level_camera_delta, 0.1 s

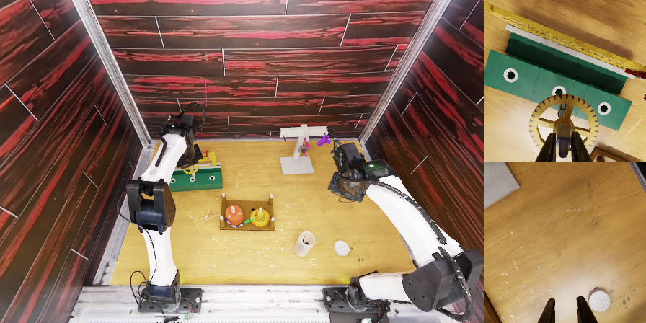R 338 671 416, 21 90 37, 88 0 -48, 20. L -217 721 574, -11 96 26, 90 -2 43, 11. Camera 885, -1 77 63, 100 1 0

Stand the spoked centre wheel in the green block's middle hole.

R500500500500500500501 L495514507499501500489
